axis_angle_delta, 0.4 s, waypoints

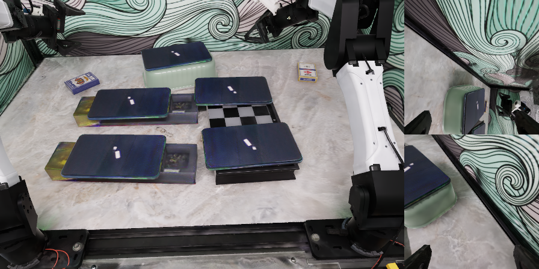R 629 -194 131, 47 71 -52, 85 -52 7, 90. L 591 334 169, 70 -62 -36, 13 -38 92, 90. Camera -218 -13 508, 71 -1 -70, -3 -100 -2

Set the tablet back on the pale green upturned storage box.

done
